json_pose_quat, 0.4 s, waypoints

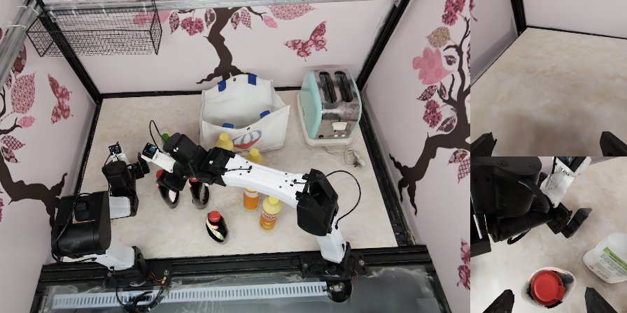R 251 200 211, 25 70 -66, 94 -34 0, 62. L 377 375 83, 88 27 -38, 29 -96 -2, 89. Camera -136 -8 962, 50 -1 -87, -4 -100 -2
{"right": {"position": [0.251, 0.200, 0.211], "rotation": [0.237, -0.747, -0.523, -0.335], "gripper": 0.062}, "left": {"position": [0.377, 0.375, 0.083], "rotation": [0.088, -0.823, -0.115, -0.550], "gripper": 0.089}}

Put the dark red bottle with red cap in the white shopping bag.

{"right": {"position": [0.253, 0.213, 0.190], "rotation": [0.237, -0.750, -0.523, -0.329], "gripper": 0.050}, "left": {"rotation": [0.087, -0.822, -0.114, -0.551]}}
